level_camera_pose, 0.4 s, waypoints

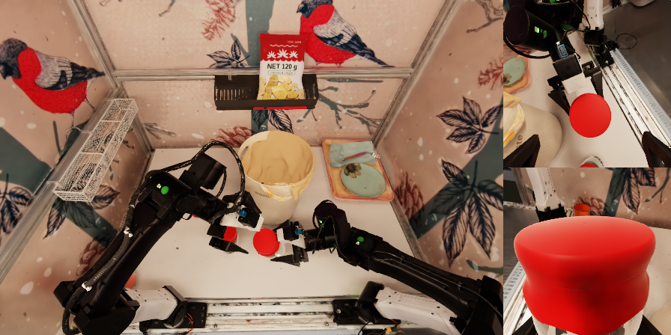R 63 676 263, -93 38 0, -6 -13 99, 71. L -6 546 253, 74 66 -13, -36 23 -90, 94. Camera 889, 0 77 64, 100 0 0
R516669316407538500494487599071 L498636313574566487464523410094

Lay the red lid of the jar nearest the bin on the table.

R516669316407538500494487599030 L508651313564571473437530429094
